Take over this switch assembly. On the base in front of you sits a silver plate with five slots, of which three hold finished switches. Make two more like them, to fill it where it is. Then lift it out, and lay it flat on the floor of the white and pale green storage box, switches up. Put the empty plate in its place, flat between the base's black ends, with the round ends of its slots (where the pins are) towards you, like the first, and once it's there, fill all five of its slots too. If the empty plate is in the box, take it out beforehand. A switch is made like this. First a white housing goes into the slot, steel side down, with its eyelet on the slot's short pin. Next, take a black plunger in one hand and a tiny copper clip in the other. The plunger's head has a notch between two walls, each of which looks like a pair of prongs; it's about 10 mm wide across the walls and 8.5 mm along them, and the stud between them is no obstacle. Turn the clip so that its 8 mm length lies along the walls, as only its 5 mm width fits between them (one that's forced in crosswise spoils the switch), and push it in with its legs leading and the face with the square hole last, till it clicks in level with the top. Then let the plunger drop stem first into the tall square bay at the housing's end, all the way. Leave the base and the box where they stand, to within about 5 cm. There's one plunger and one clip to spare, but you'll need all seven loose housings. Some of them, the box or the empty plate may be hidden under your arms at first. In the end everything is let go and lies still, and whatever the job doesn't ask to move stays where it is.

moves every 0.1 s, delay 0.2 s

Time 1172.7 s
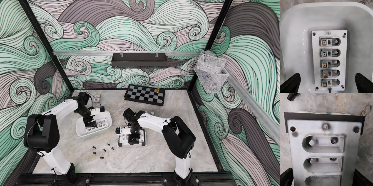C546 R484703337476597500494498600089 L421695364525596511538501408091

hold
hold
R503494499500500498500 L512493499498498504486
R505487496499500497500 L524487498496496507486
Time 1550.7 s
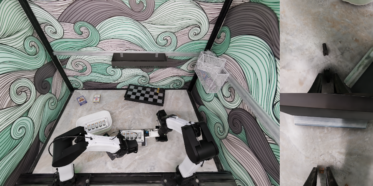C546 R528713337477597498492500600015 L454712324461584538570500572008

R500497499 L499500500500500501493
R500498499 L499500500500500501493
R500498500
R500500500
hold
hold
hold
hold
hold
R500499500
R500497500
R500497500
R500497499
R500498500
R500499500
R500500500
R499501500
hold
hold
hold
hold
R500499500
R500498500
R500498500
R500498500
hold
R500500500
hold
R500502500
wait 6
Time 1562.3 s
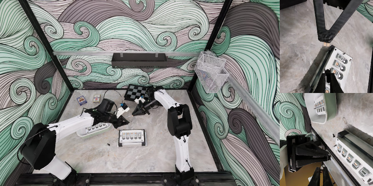C546 R486671361418548467551586497006 L481678352574565517547467418008

L507484512509504495493
R499498499 L507485510508503495493
R500497500 L507485510507502495493
R500497499 L506485510507502495493
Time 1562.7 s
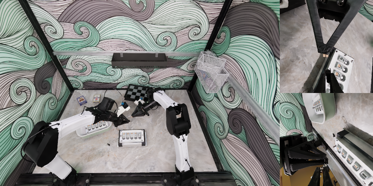C546 R485673361418546466551586494006 L482678354575564516544469416008

R501498499 L506484510507501495493
R501498499 L506486510507501496493
R501498499 L504489507505501497493
R500497500 L503493505503500498493
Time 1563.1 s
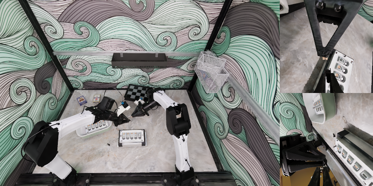C546 R485673361418546465551586493006 L483675355577561518543471414008

R500497500 L501497502
R500497500
R500497500
R500497500
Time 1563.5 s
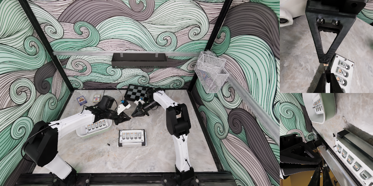C546 R485673361418546465551586493006 L483674356578560519542472414008

R500497500
R500498500
hold
hold
hold
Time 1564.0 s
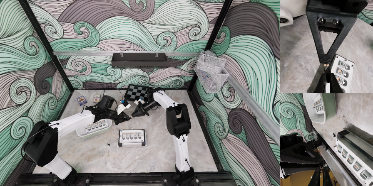C546 R485673361418546466550586494006 L484674356578559519542472414008

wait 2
R499501499
R497502497
R497503496
R497502497
R498502498
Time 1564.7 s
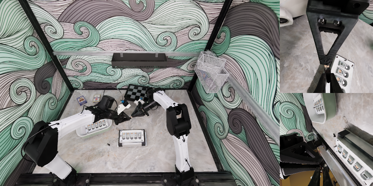C546 R484673360418546466551586494005 L484674356578559519542472414008

R497502498
R498502498
R498501499
R498501499
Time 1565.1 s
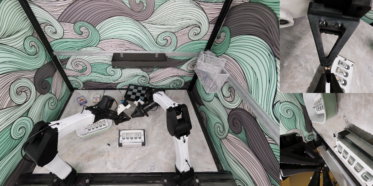C546 R484673360418546466550586495005 L483674356578560519542472414008

R499501498
R499501498
R499501499
hold
hold
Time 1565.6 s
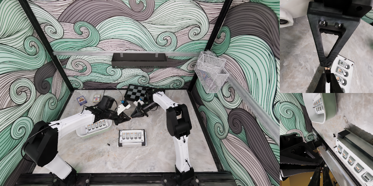C546 R484674359418546466551586494005 L483674356578560518542472414008

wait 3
R498501498
R497502497
R497503496
R497502496 L501498501
R497502496 L501498501
R497501496 L501497502
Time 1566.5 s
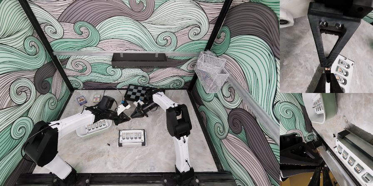C546 R483674359418546466551586494005 L483675356577561518543471414008

R496502495 L501497502
R497502495 L501498501
R496503494 L501498501
R495504493 L501498501
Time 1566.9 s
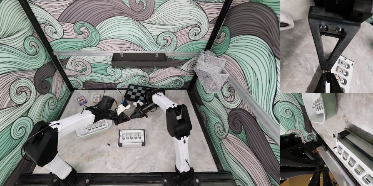C546 R483675358418546467551586495005 L483675356577561518543471414008

R496504493 L501498502
R496503493 L501497502
R496503494 L502497502
R496503494 L502497502
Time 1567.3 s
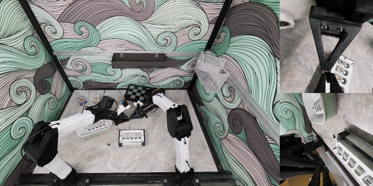C546 R482675358417546468550586495005 L483675356577561518543471414008

R496503494 L502497502
R496503494 L501497503
R496503494 L501497502
R497503494 L502496502
R497502495 L502496503
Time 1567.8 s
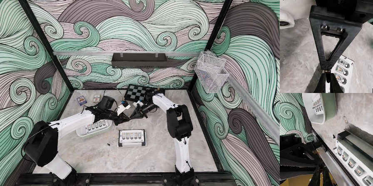C546 R482675358417546468550586495005 L483675355577561518543471415008

R498501496 L502495503503501498493
R498501496 L503495504503501498493
R498500496 L503495503503501498493
R498501496 L503495503503500498493
R498500496 L503495503503500498493
R498500496 L503495504503500498493
R498500496 L502494504503500498493
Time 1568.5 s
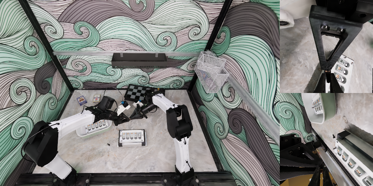C546 R482676358418547467551586495005 L482676355577562517543470415008

R498500497 L502494504503500498493
R498500497 L503494504503500498493
R498500497 L503494504503501498493
R498500497 L503494504503500498493
R501497497497499499495 L503494504503500498493
R504495498495499499495 L503494504503501498493
R505494500496499499495 L503494504503500498493
R504494503498499501495 L502495505503500499493
R504495506498500503495 L501497505
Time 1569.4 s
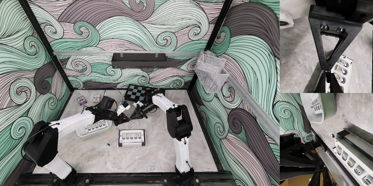C546 R483675357419549467553585496005 L483675355578561517542470414008

R504496507497500503495 L500498504
R503496506497500503495 L500499504
R503497506497501503495 L499500503
R502497505497501503495 L499500502
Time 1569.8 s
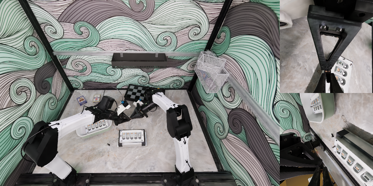C546 R483674358420549466553584497005 L483674356578559518541471414008

R502498505497501503495
R502498505497501503495
R502498504497501503495
R502499503497501503495
R502499502497501503495
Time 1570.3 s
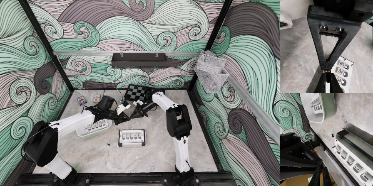C546 R483674359420549466553585497005 L483674356578559519542472414008

R502500502498501502495 L499502499
R502500501 L499502498
L499502498
L499503498
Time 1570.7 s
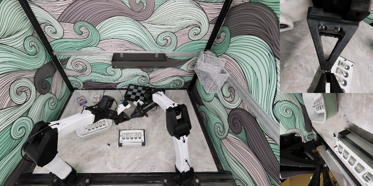C546 R483673359418546465551586494005 L484674356578559519542473413008

L499503498
L499503498
L499503498
L499503498
L499503498
R500501500 L499503499
R499502498 L499503499
R499502499500500499514 L499503499
R499501499501500499512 L500502499
R500500500501500498509
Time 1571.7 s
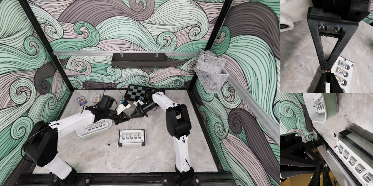C546 R483674359418545465550587494007 L483674356578560519542472414008

L499503497
L500502497
R500500502 L500502497
L500502497
L500502497
R500500502503500499500 L500502497
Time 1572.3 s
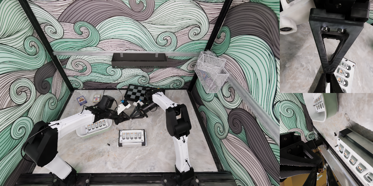C546 R483674358418544464550586492016 L483674357578560520543474413008

R500500502503500499500 L500502497
R500500502503500499500 L500502497
R501500502503500499500 L500502498
L500501498
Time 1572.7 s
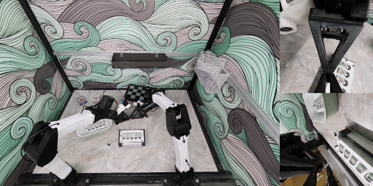C546 R483674358418545465551586493016 L483674357578560520543473414008

L500501498
L500502498
L500502499
L499502499
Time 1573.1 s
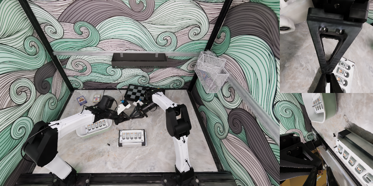C546 R483674358418546465551586495016 L483674357578560519542473413008

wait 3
L499502499
R500499500500500500483
R500499500500500500483
R500500500500500500494
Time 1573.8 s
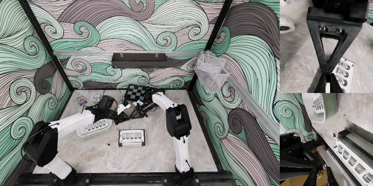C546 R483674358418546465551586495007 L483674356578560519542473413008

R500500500500500500494
R500500500500500500494
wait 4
L500501500
hold
L500500500500500500516
L500501500500500500516
L500500500500500500513
hold
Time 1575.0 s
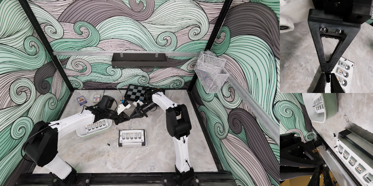C546 R483674358418546465551586495007 L483674356578560519542472414022

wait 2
R505503505503500497494 L490499499499498503500
R510506510507500495494 L479499497498497506500
R513505504509501489494 L467499495495491509500
R515502498511503484494 L459496493495485512500
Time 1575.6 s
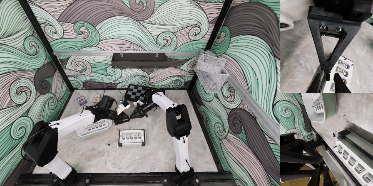C546 R483675358419548466553585496007 L482675356577562517543470415023

R516500492512505480494 L456493491495481513500
R516501489512507478494 L454495490494479514500
R514506491511508477494 L452499491492477515500
R512511491510508476494 L451503491491476516500
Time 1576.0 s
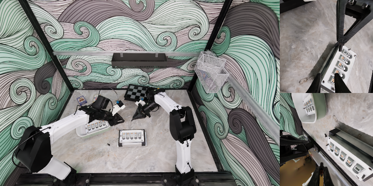C546 R489673355429566477568574504007 L469674353565572525560471425023

R511512492510508476494 L452502491491477515500
R511512492510507477494 L454500491492477514500
R511511492510507479494 L455499492492477513500
R510512492510507480494 L456498492493477513500
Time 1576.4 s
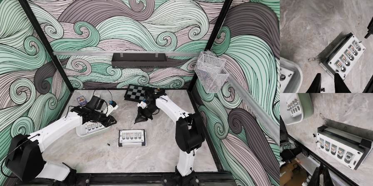C546 R492675350443581486581558506007 L458675351551581529576474440023

R509515492510508480494 L456498493493476513500
R507516493510508480494 L456496494494476513500
R508518497511508479494 L455496494494476513500
R508519502512508478494 L454496494494476514500
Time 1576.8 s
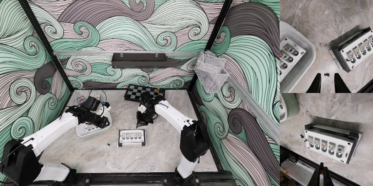C546 R495678344459591496591541508007 L446678349534589529589479460023

R508515506510507484494 L466493497497482510500
R507514508510507485494 L469493497498484510500
R506513509510507486494 L471493497499485510500
R504513507510506486494 L471493497499485510500
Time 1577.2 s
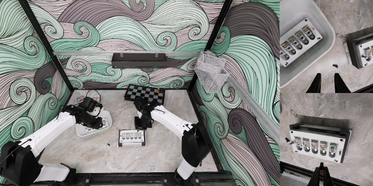C546 R497682342475597504597524507007 L436680347520595526597486478023

R503510507508505489494 L476492498500488508500
R504510508508505490494 L479493499500489507500
R503510508507504491494 L482494500501490506500
R502512507506504491494 L483495500501491506500
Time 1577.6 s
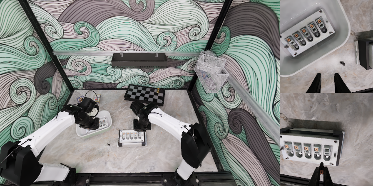C546 R497685342486598512599514506007 L430681345511597523599492489023

R501511507505503492494 L484496500500492506500
R501512507505504492494 L485497500500492506500
R501514506504503491494 L485499499500492506500
R501516505504503491494 L485500500499492507500
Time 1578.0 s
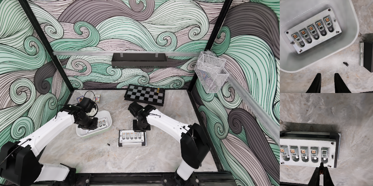C546 R498685342491598517600508505007 L427681345506597523600495496023

R501515505503503492494 L487500499499494506500
R502512506502503494494 L489499499499495505500
R501510506502502496494 L491497500500496504500
R500510506501502496494 L492497500501497504500
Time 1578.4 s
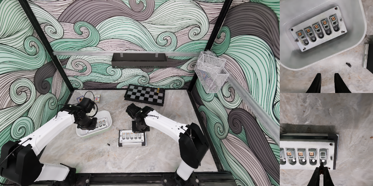C546 R498687342496598520600503504007 L425682345503597522600497500023

R500510505501502496494 L493497500501497504500
R500510505501502497494 L493497500501498503500
R499508504 L494497500501498503500
R499504503 L496497500
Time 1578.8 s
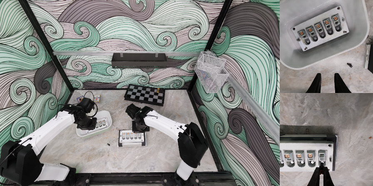C546 R498688343499598520600501503007 L424682345501598522600499502023

R500502501 L498497500
L500497501
L501497501
L501497501
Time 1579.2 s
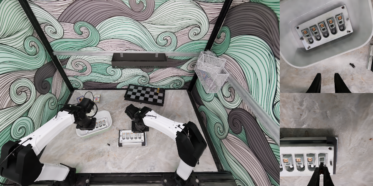C546 R498689344499598522600500502007 L423682345498598522600501503023

L501497501
L501497501
L501497500
L501498500
hold
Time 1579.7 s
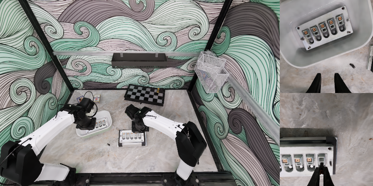C546 R498689344499598522600500502007 L423682345498597522600501503023

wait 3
R500502500
R500504500
R499506500
R499506501
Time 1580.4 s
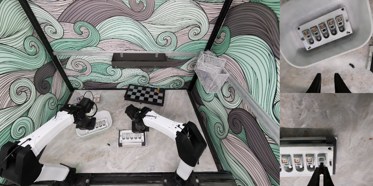C546 R499690344500598521600500502007 L423681345498597523600501503023

R498506501
R498505501
R498505502
R498505502
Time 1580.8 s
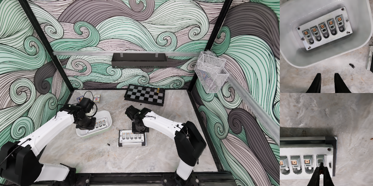C546 R499692343500598521600499502007 L423681345498597523600501503023

R498504502
R498502501
R498500501
R498499501
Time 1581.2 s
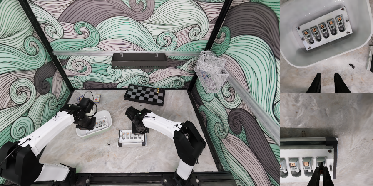C546 R499693343500598521600499502007 L423681345498597523600501503023

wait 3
R498501501
R497502502
R498503501
R499503501
R499502500
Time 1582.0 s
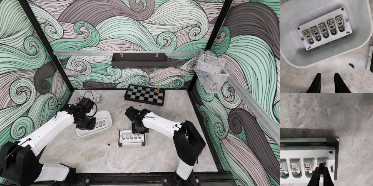C546 R498694344500598521600500502007 L423681345499597523600501503023

R500503500
R500504499
R500504500
R500504500
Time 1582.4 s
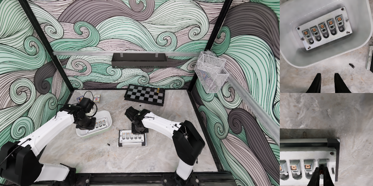C546 R498695344499598522600500502007 L423681345499597523600501503023

R500504500
R500505499
R500505500
R500503500
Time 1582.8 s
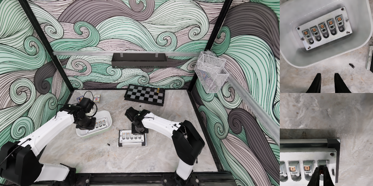C546 R498696344499598522600500502007 L423681345499597523600501503023

hold
hold
hold
L500500500500500500509
